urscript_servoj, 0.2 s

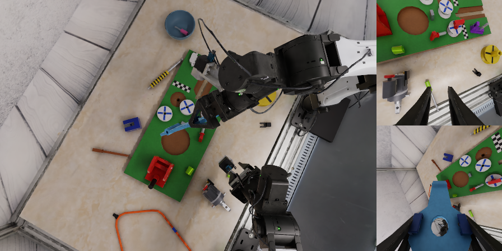R joints 37 96 109 -63 -11 72, 324 -26 319, 40 53 -74, -38 -64 -67, 82. L joints -66 74 53 -41 -14 -48, 162 41 135, 40 -32 -86, -30 -93 20, 29. Camera 318 72 845, 6 -12 -99, -89 -46 0
servoj([0.6410, 1.6704, 1.8982, -1.0943, -0.1941, 1.2624]) # right
rq_move(29) # right
servoj([-1.1559, 1.2928, 0.9221, -0.7208, -0.2386, -0.8416]) # left
rq_move(174) # left

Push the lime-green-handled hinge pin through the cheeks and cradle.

rq_move(144) # right
servoj([-1.2573, 1.4384, 1.0040, -0.9397, -0.3335, -1.1779]) # left
rq_move(177) # left
